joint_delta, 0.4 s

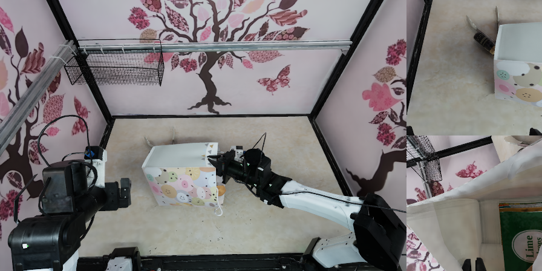R joints 46 82 48 23 -12 103, 294 40 255, 53 83 -18, -31 0 -95, 5. L joints 2 47 90 -87 1 2, 148 308 359, 71 1 -70, 1 -100 0, 94. Camera -129 63 884, 64 -1 -76, -2 -100 0

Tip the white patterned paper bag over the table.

R457532327842459557495 L500500500500500500501
